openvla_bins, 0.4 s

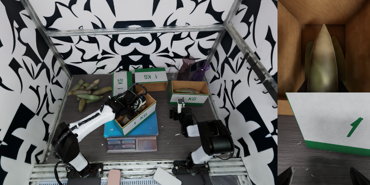R 273 115 1021, -3 -40 92, 99 -10 -1, 91. L -20 128 885, 35 26 90, 65 62 -43, 36. Camera 959, -1 -57 -82

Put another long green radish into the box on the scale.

128 128 128 128 128 128 255 128 128 128 129 128 128 128
